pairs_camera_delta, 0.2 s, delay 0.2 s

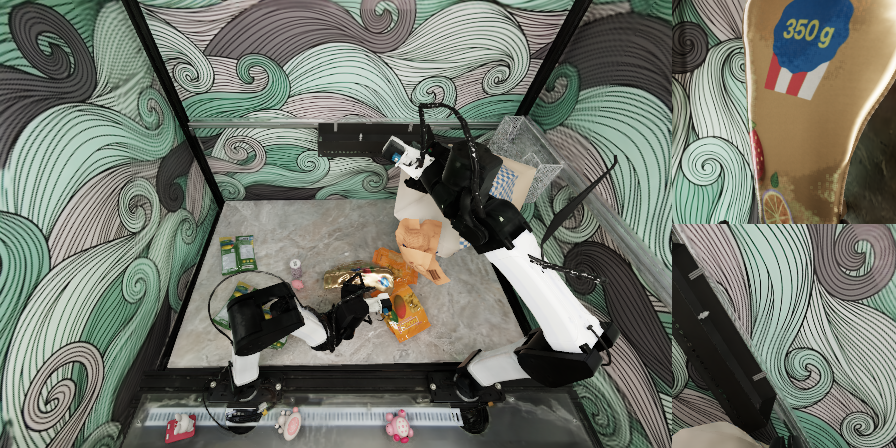R 175 -166 594, -19 -72 66, 48 -66 -58, 3. L 70 185 872, 27 -55 79, 4 83 56, 45. Camera 887, 0 -65 -76

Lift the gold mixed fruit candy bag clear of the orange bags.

R: rotation rx=-0.1 ry=+0.0 rz=+0.0 grip=-3 | L: position x=+7 y=-11 z=-8 rotation rx=+4.1 ry=+3.1 rz=-1.7 grip=+1
